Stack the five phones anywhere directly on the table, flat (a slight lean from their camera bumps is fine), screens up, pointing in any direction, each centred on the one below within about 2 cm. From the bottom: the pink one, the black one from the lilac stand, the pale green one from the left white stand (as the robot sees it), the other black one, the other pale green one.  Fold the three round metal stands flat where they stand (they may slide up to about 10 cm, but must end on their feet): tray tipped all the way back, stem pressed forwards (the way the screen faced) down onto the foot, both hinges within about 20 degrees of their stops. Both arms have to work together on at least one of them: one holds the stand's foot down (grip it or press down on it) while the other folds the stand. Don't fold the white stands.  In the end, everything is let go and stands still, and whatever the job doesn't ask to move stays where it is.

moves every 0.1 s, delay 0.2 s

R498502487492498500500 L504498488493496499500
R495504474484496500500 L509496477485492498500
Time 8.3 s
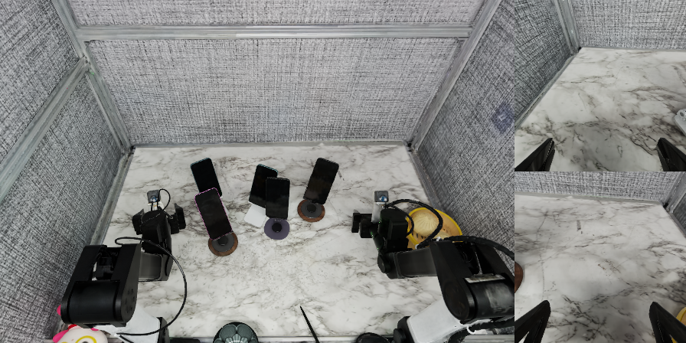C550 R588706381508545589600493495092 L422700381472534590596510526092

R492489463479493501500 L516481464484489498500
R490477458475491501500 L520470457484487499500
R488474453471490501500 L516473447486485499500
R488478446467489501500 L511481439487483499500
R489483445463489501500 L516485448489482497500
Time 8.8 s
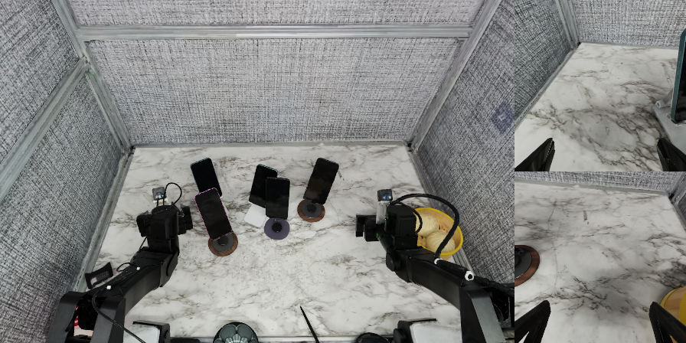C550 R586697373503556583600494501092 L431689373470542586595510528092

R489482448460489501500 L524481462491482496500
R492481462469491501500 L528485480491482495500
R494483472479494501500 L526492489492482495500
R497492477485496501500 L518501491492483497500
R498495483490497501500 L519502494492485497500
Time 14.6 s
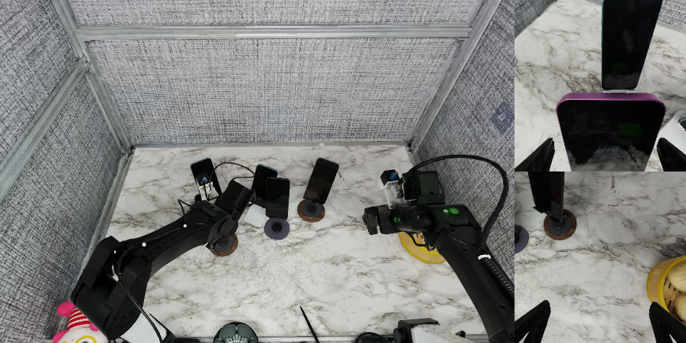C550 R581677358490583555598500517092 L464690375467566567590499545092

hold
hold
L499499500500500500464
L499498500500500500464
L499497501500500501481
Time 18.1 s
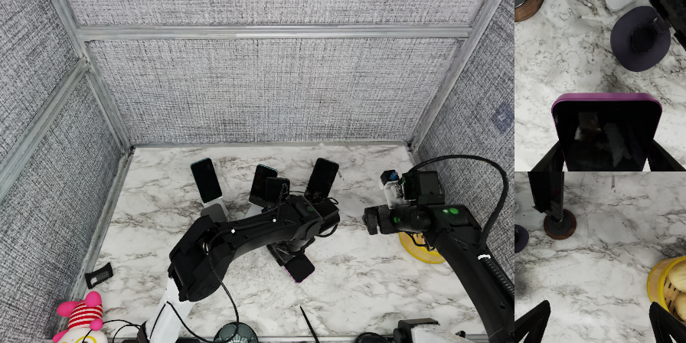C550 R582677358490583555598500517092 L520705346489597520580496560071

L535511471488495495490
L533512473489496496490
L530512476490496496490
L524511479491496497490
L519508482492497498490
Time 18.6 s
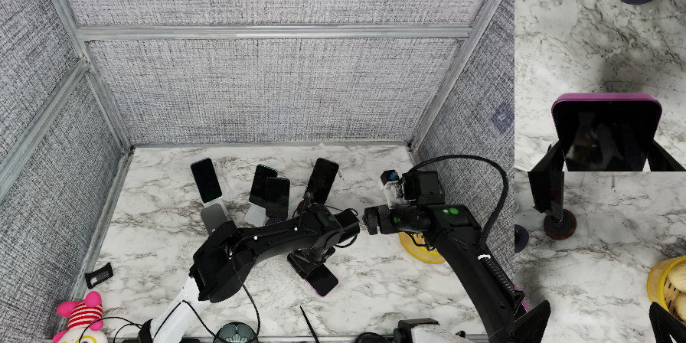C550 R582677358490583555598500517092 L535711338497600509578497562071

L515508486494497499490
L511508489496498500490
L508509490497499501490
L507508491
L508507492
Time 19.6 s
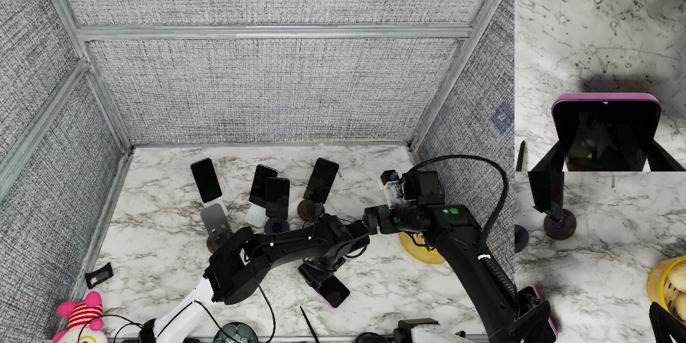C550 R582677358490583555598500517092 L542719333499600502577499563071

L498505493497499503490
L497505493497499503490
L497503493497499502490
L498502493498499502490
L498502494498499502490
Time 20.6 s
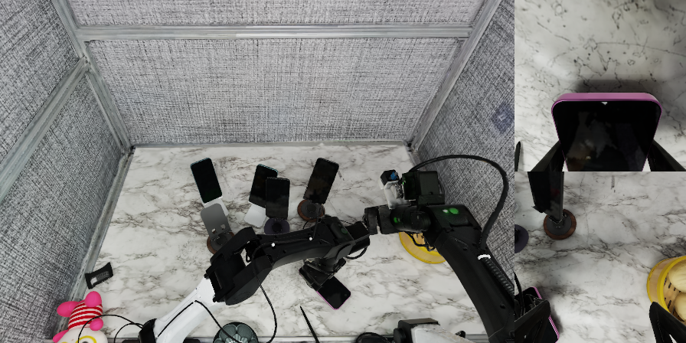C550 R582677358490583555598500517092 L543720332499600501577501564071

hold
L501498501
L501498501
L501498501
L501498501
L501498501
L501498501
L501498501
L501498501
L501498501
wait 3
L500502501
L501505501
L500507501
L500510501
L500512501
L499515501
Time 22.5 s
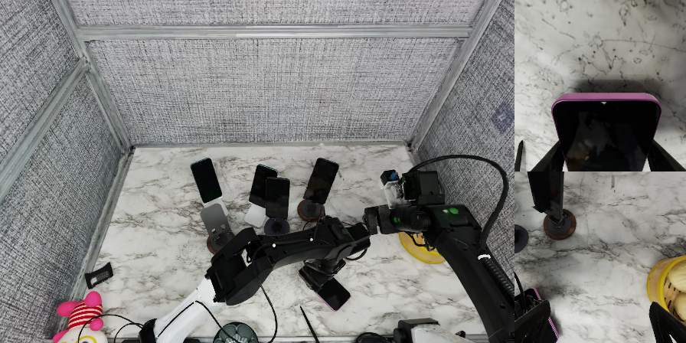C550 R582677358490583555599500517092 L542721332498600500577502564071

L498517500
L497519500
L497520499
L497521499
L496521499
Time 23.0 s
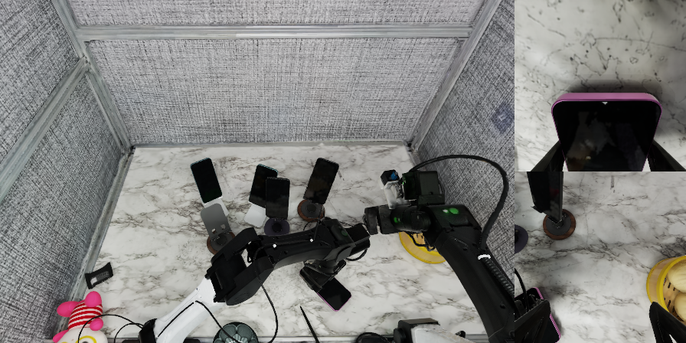C550 R582677358491583555599500517092 L543722332500600501577500564071

L500500500500500500490
hold
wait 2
L500500500500500500522
L500498500500500500522
L500494500500500500516
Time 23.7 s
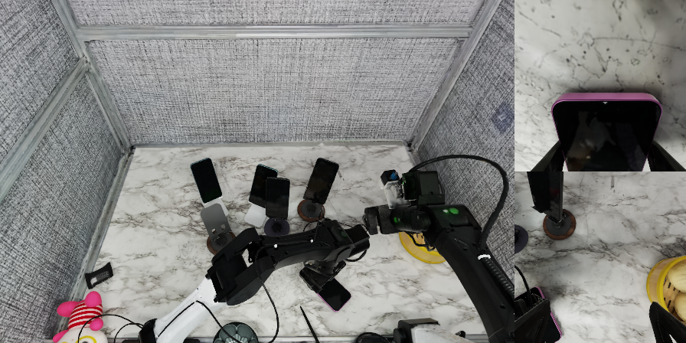C550 R582677358490583555599500517092 L543723332500600501577500564073

L499490499
L494478499500500502500
L491467499500501504500
R494500502503496498460 L488458506505502503500
R488499505506492497460 L483454513509503503500
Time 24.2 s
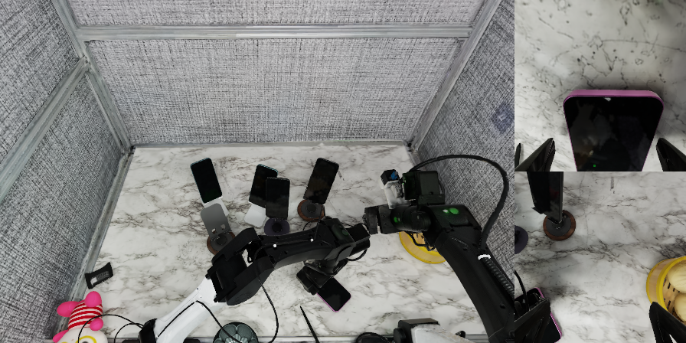C550 R582677358491583555599500517092 L542720331497600500577502564091

R488499506508492497460 L479463513509503504500
R485497507511489496460 L471468518512504505500
R482495508514488495460 L465473522515505506500
R480494508514487495476 L459478525517505508500
R480495509515487494494 L456480527518505508500
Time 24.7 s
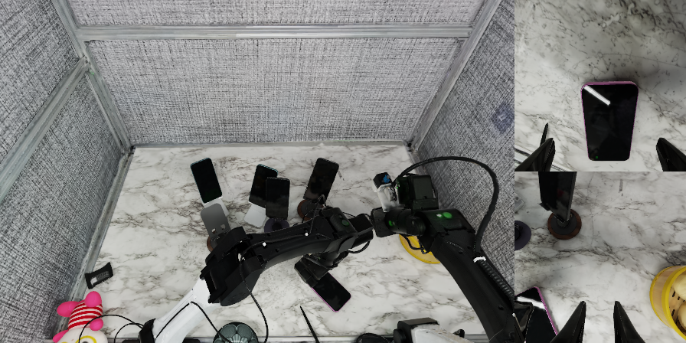C550 R578679359488581557597497525015 L538708334495600507579500562091

R481495509515487494500 L457482528518505508500
R481496509515487494500 L456483528518505508500
R480495509515487494500 L456483528518506508500
R480494509516487494500 L456482528518506509500
R480494509516487495500 L456482528518506509500
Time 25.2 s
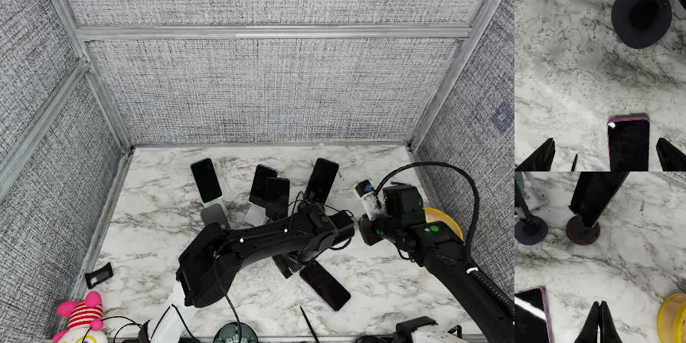C550 R569682359480575563590489543000 L522703340485596523582498558091

R480494509516487495500 L457482528518506509500
R479493509516487495500 L455482527518505510500
R478493508516487495500 L456482527518505510500
R478493508517487495500 L456481527519506510500
R478494508517486495500 L455481527519506510500
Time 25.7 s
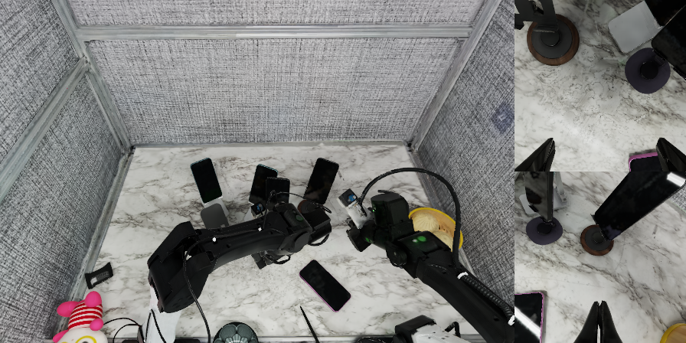C550 R560685359471569567579478557000 L505698348478589540585498553091

R478493508516487496500 L456481526518506510500
R477493509517486496500 L457481526518505510500
R475495509517485496500 L457482525518505510500
R476496507515486496500 L461484522516504510500
R472496506516484496500 L462486518514503509500
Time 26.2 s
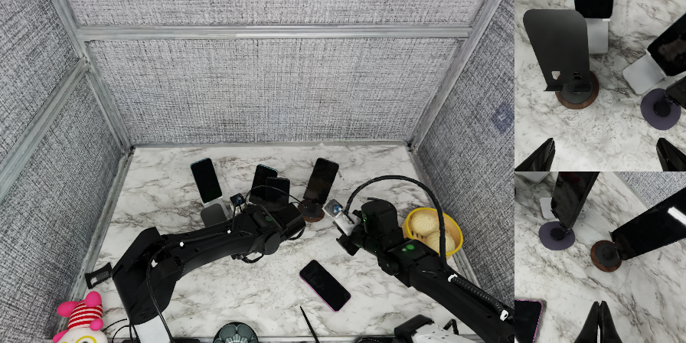C550 R552687360463562569567466566000 L488693355472579555588498548091

R468495506518482496500 L464488515513502508500
R465498505519480495500 L470492510510501506500
R464498505520478495500 L477493508508500505500
R463497505521478495500 L488494507507500503500
R463495505521478496500 L492495505505500503500
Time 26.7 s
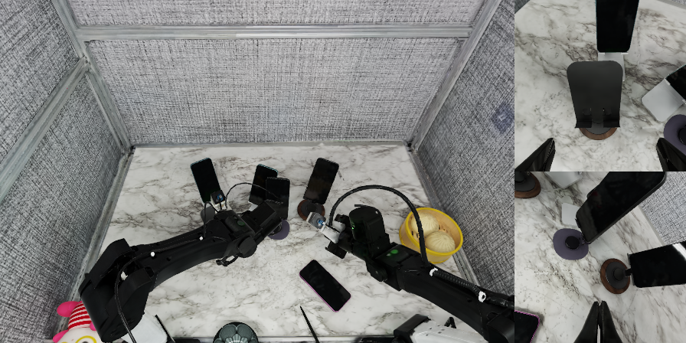C550 R542692360452556567547452574000 L475690359467570563589500545091

R462495503521477496500 L493496504504500503500
R462496503521477496500 L493496504504500503500
R463497502520477496500 L493496503504500502500
R463499501520477496500 L493496504505499502500
R462497501520477496500 L494497503504499502500
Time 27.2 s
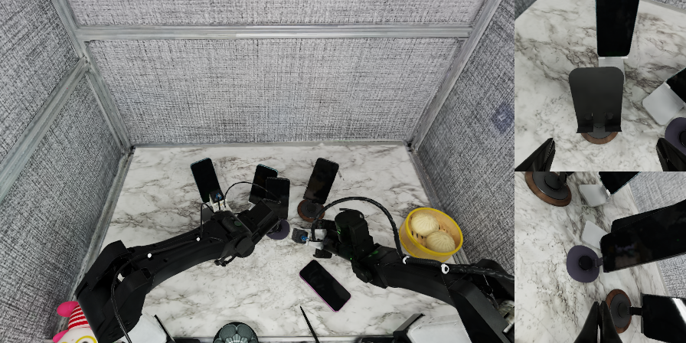C550 R529697361438550560521437575000 L474690359467569565590501544091

R461495502521477497500 L496497502503499501500
R460492504521477497500 L498499501
R460492505521477498500
R460494505520476497500
R461497503519476497500
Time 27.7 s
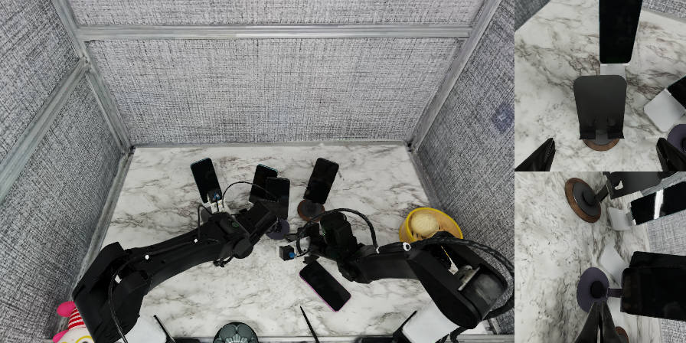C550 R518704359427548549495426567000 L472689360466566567589500545091

R462499501519476496500
R462501500518476496500
R463504499518476495500
R464506499517476495500
R465509497516476494500
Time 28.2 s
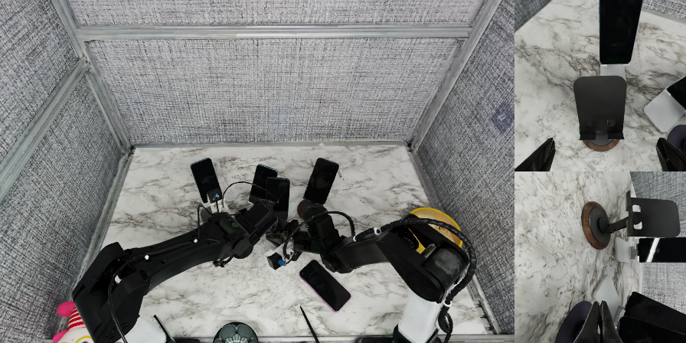C550 R504707361418546535473416548000 L472689360466566567589500545091

R468511496514478494500
R477509495510483495500
R480508495508485496500
R482508496507487496500
R481507498506488496500
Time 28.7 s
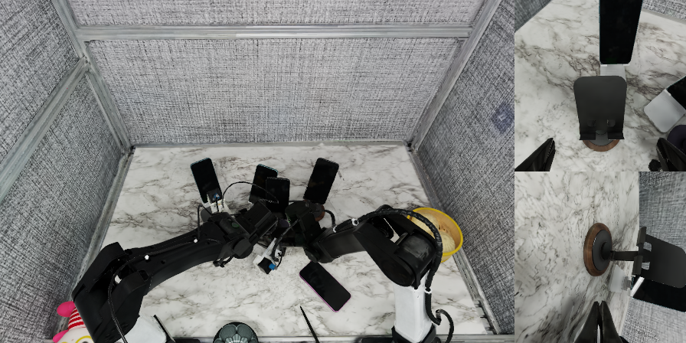C550 R493710361414547521458412525000 L472689360466566567589500545091

R485507497505490497500
R488506497504492498500
R489505498503493498500
R488504499502494498500
R487503500502494499500
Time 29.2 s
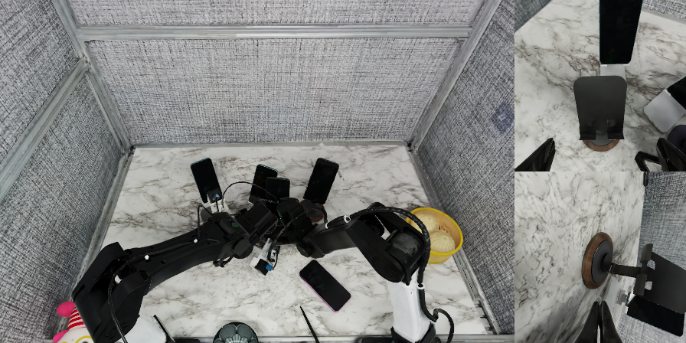C550 R488712361414548515454412513000 L472689360466566567589500545091

R488502500502495499500
R490504499501496499500
R493503498500497499500
R494503498
R495502498
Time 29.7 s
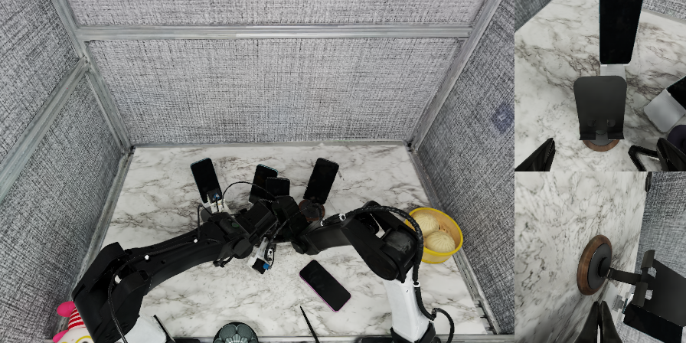C550 R485712362413548513452413509000 L472689360466566567589500545091

R495502499
R495502499
R495502499
R496502499
R498501498
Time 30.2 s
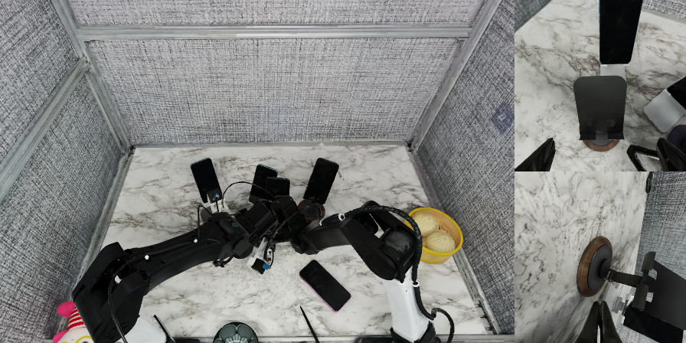C550 R484713362413549512452413508000 L472689360466566567589500545091

hold
hold
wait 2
R495504502501499501500 L499502504500499499500
R490508502501498501500 L498504508500498498500
R485514504501497501500 L496510516
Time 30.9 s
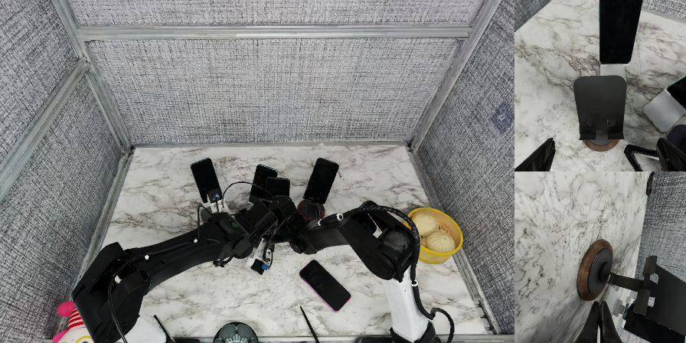C550 R484713361414549510451413508000 L472689360466566567589500545091

R483515504501497501500 L496515522501499498500
R487509503502497501500 L499515519
R492504502502498502500 L499517517
R496501502 L500515515
R497503502 L498515514499502501500
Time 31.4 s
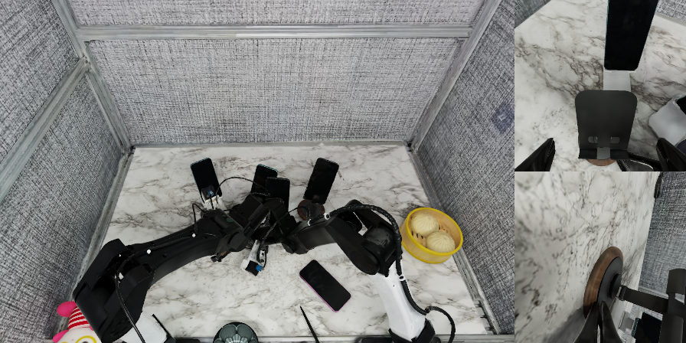C550 R479719362414550507450413507000 L468692365465566566587498549091

R497504502 L498515513
R498504502 L501512510
R500505501 L501511508
R501506500 L500510507499501501500
R501507500 L499511508
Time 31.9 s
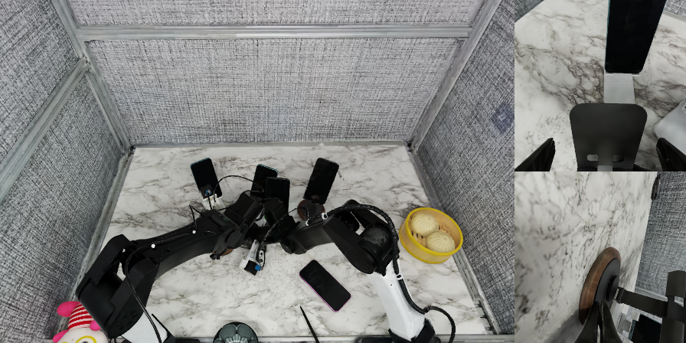C550 R478720363412548507452412505000 L466696369465567566587498549091

R501508500 L498513507
R502509500 L498513507499500502500
R502509499 L500510506
R503509499499501498500 L502507505
R503509499499501497500 L502505504
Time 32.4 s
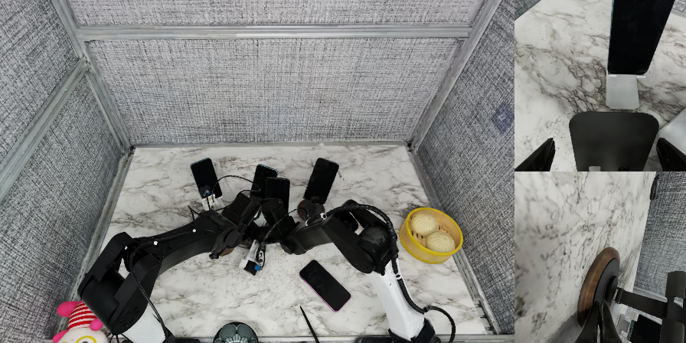C550 R477720363412547507453412504000 L465698370464567565587499549091

R503509499499501497500 L502504504
R503509499498502497500 L502504504
R503509499498502497500 L502504503
R503509499498502497500 L501504503
R503509499498502497500 L501502502
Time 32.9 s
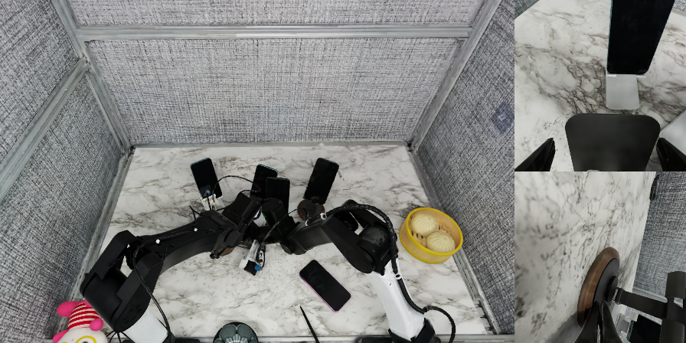C550 R477720363412547507454412504000 L465699370464567565587500549091

R503508499498501498500
R503508499498501498500
R503508499498501498500
R503508499498501498500
R507517495496502495500 L500500500500500500461
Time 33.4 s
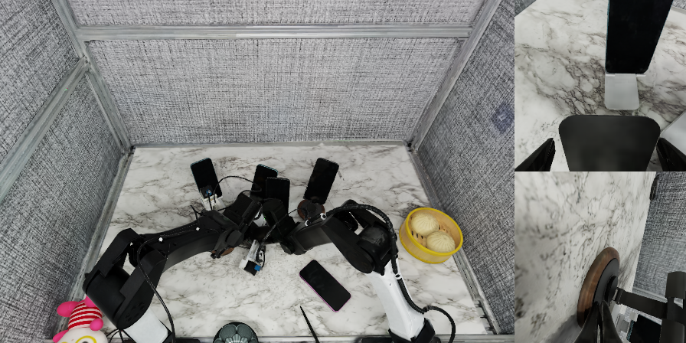C550 R477720363412547507454412504000 L465700371464567565587500549091

R512527492493502491500 L500500501500500500461
R516537489490503488500 L500501501500500500479
R521545486488503486500 L500502500499500500486
R521545486488503486500 L500511494495501500486
R521544486488503486500 L500520488490502500486
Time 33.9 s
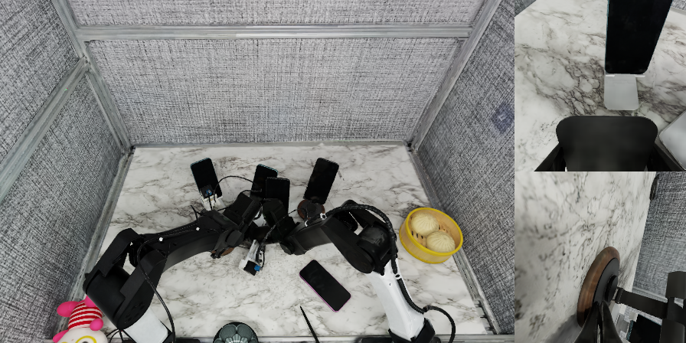C550 R477720363412546507454411503000 L465700371464567565587500549067

R521544486488503486500 L500526483483503498490
R521544486488503486500 L500531478476504496490
R521544486488503486500 L500532477470504492490
R521544486488503486500 L501533476465504489490
R521544486488503486500 L501532476463504487490
R521544486488503486500 L501531475463504487490
R520544486488503486500 L501528478466503487490
R521544486488503486500 L501526480468502488490
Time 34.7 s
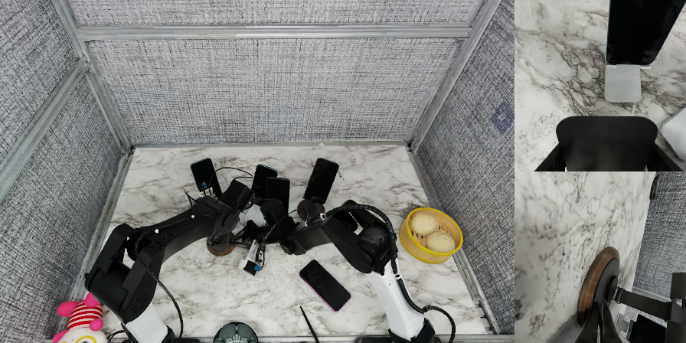C550 R477720363412546507454411503000 L465701372472582551587500549067

R521544486488503486500 L501523483477501493490
R521544486488503486500 L501520485485500497490
R521544486488503486500 L502517484497500503490
R521544486488503486500 L503514484506500507490
R521544486488503486500 L503514481512499511490
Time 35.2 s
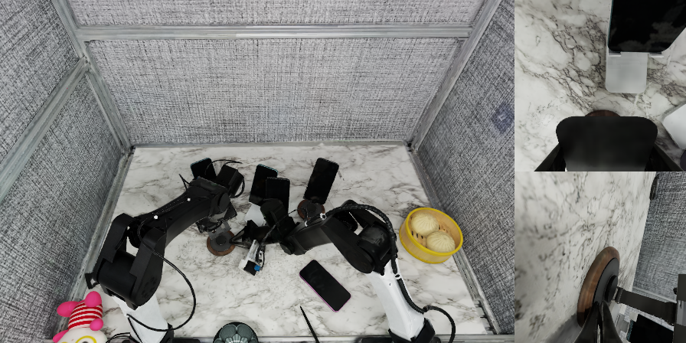C550 R477720363412546507454411503000 L464703372481592535587499549067

R521544486488503486500 L504514480515499512490
R521544486488503486500 L505516479515499512490
R521544486488503486500 L505518478514500512490
R521544486488503486500 L504521478508501510490
R521544486488503486500 L502524478502502507490
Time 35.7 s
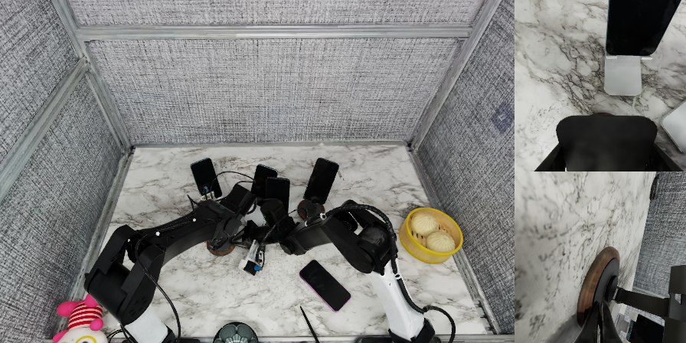C550 R477720363412546507454411503000 L466703369470578555587499549067

R521544486488503486500 L500527478489503501490
R521544486488503486500 L499530478479504496490
R521544486488503486500 L499531478471504492490
R521544486488503486500 L501532476465505488490
R521544486488503486500 L502532476463505487490
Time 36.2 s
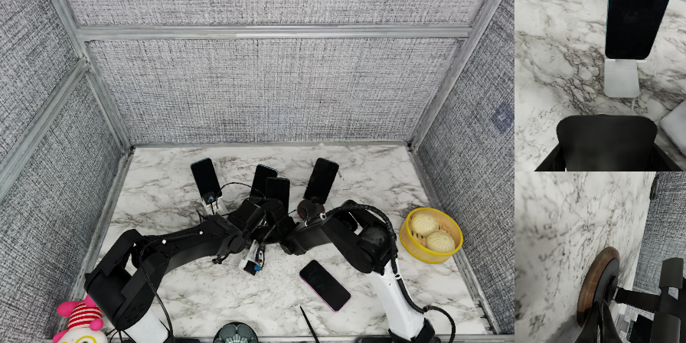C550 R477720363412546507454411503000 L467703367466571562587499549067

R521544486488503486500 L502531476463504487490
R521544486488503486500 L502530477464503487490
R521544486488503486500 L502528478466503487490
R521544486488503486500 L501532474468503490490
R521544486489503486500 L499535470470502493490
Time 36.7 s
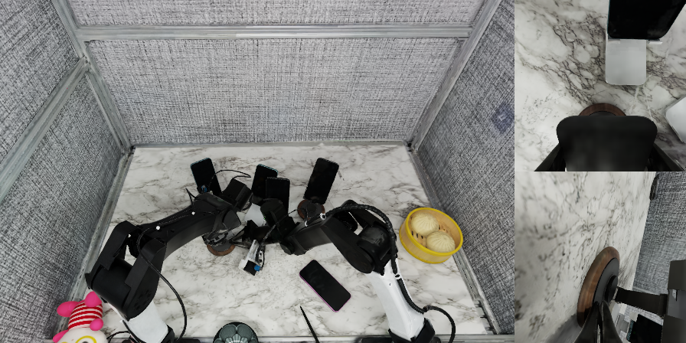C550 R477720363412546507454411503000 L467705368479589540587499549067

R521544486488503486500 L500537467474502496490
R521544486488503486500 L500539464477502498490
R521544486489503486500 L501540464479502499490
R521544486488503486500 L502541464479502499490
R521544486489503486500 L503543463479502498490
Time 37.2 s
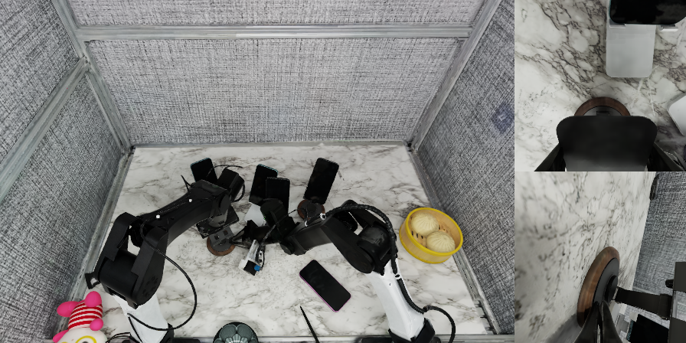C550 R477720363412546507454411503000 L467706368486595528587498549067

R521544486489503486500 L504545463479502497490
R521544486488503486500 L504546463479502497490
R521544486488503486500 L503547465479502497490
R521544486488503486500 L502545468481501498490
R521544486489503486500 L500541472484501500490
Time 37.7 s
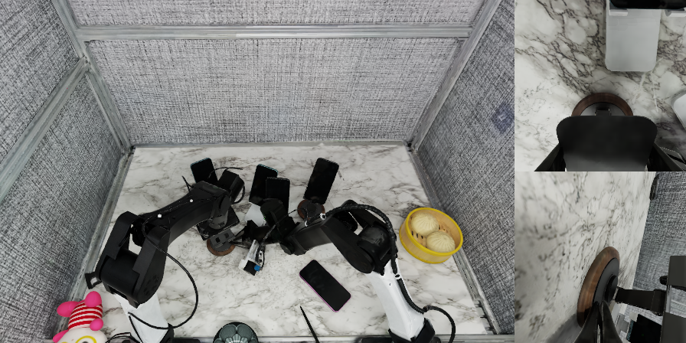C550 R477720363412546507454411503000 L468709366489596524588498548067

R521544486489503486500 L499534475487501501490
R521544486488503486500 L498528477488501501490
R521544486488503486500 L497527477488501501490
R521544486488503486500 L496527477488501501490
R521544486488503486500 L497526477488501502490
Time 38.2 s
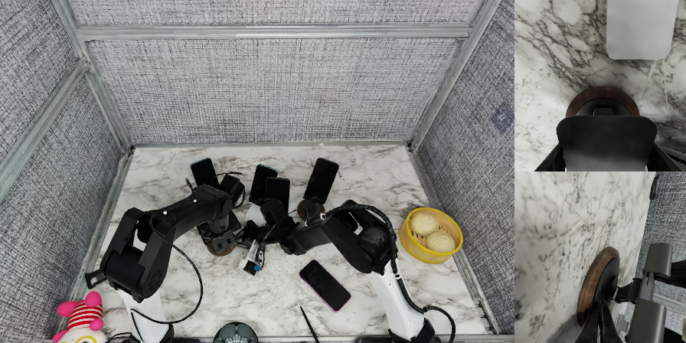C550 R477720363412546507454411503000 L469714364491598519588499547067

R521544486488503486500 L496527476488501502490
R521544486488503486500 L497527477488501502490
R521544486489503486500 L497527477488501502490
R516534489491502489500 L497526477488501502490
R512524492493502492500 L497526477488501501490
R508513495496501495500 L497526477488501501490
R504503498499500498500 L497527477488501501490
R504501499 L497526477488501502490
R511497498499500499500 L497529477489501502490
R517494498 L496531477489501502490
R521492497 L496532477489501502490
R520491496 L496531477489500503490
R519489499 L496529477489500503490
R517488500 L495528477489500503490
R517487500 L493528477489500503490
R516483501 L492528476489499504490
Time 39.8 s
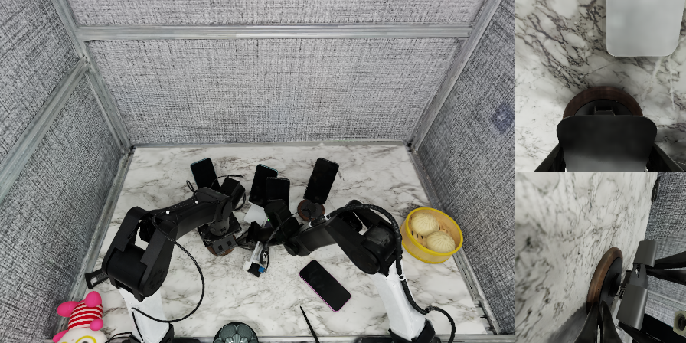C550 R481720361413549507452413505000 L469716364492598519589499546067

R513476504503499504500 L493528475489500504490
R512474505503499505500 L492528474489500504490
R509474504504499505500 L492526475489499504490
R505474504504498505500 L491526475489499504490
R503474504504498506500 L491526475488499504490
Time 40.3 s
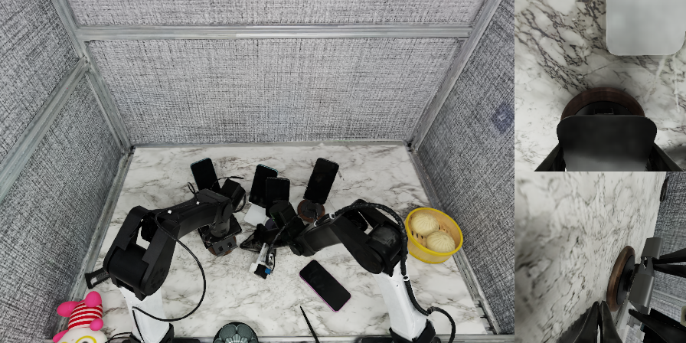C550 R486722360415552506449415508000 L470718364492598519589499546067

R502474505505498506500 L491526475488499504490
R501474505504498506500 L492526475489500504490
R501474505504499506500 L492526474488500504490
R500474505505498506500 L492526474488500504490
R497477504505498506500 L492526475488499504490
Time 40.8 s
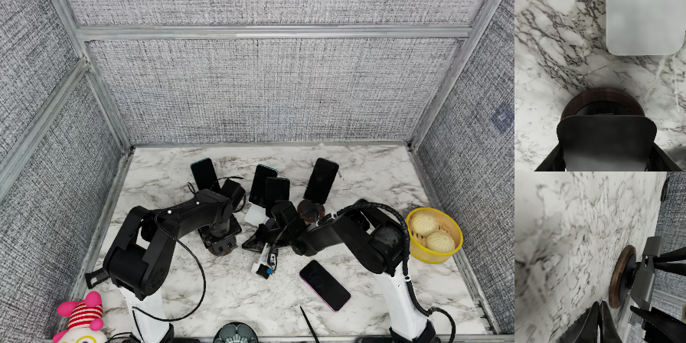C550 R487722360415552506448415509000 L470718364492598519589499546067

R496485502504498504500 L492526474488499504490
R497494501502499502500 L492526475489500504490
R498498501 L492526475488500504490
R498499501 L492526475488499504490
R498499501 L492526475488499504490
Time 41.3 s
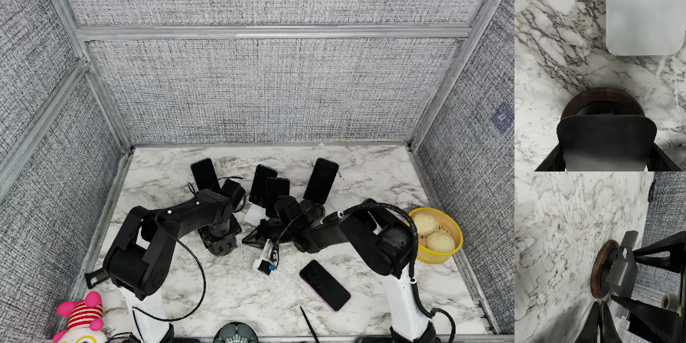C550 R487716361413548506452412505000 L470718364492598519589499546067

L492526474488500504490
L492526475488500504490
L492526475488500504490
L492526475488499504490
R499493505498505505540 L494519481491500503490
R499486509496510509540 L496512487494500502490
R502483510493516513540 L498506493497500501490
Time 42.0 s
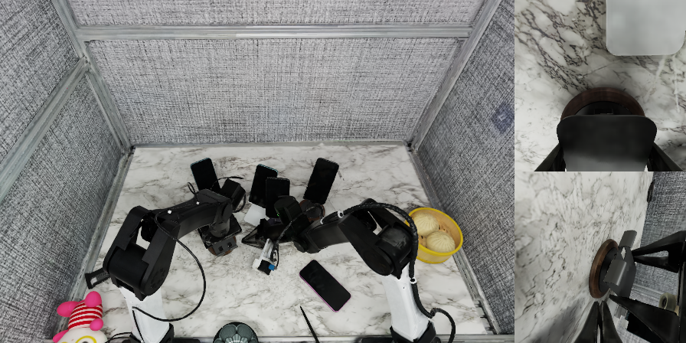C550 R487715361412547506453412504007 L470718364492598519589499546067

R506484510490520514540 L500499500500500500490
R509482510489522515540 L500499499500500500524
R507475513490522518526 L500499499499500500524
R509479513489523517512 L507500494498502499518
R508479513489523517505 L512501489496504498500
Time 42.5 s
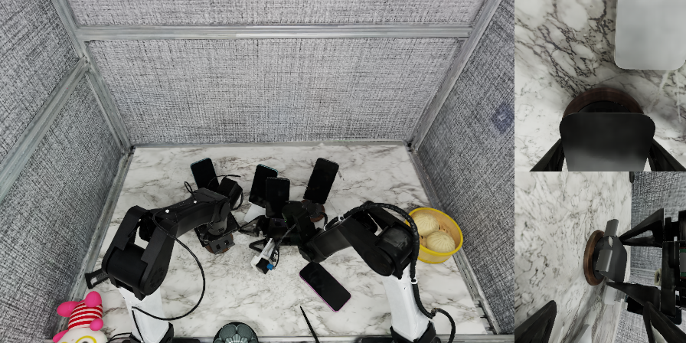C550 R489712363409537518466408520083 L466717366489597521587499549080

R508478513489523517500 L508496482493505500500
R509479512489523517500 L504489479492503501500
R510481510489523517500 L500474488496503502500
R511482509489522517500 L501459498501505502500
R508483508492518514500 L503459503503504500500
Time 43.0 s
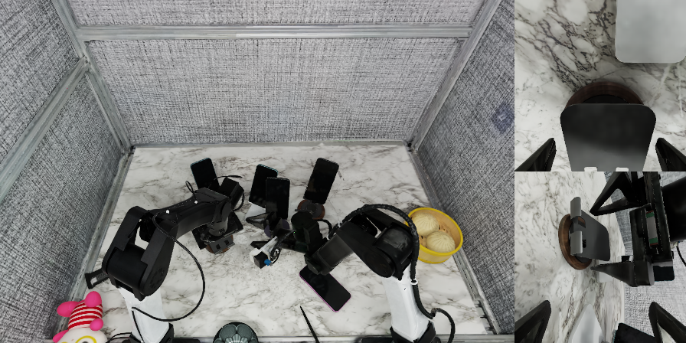C550 R493708366411526537489408538091 L467717364488598518588502547090

R509484509492517513500 L499459513509506502500
R510485509492518513500 L495462520513508504500
R510487507493516512500 L494469520513508505500
R511487506492517513500 L493465528517509506500
R512486507491519514500 L491461536521510506500
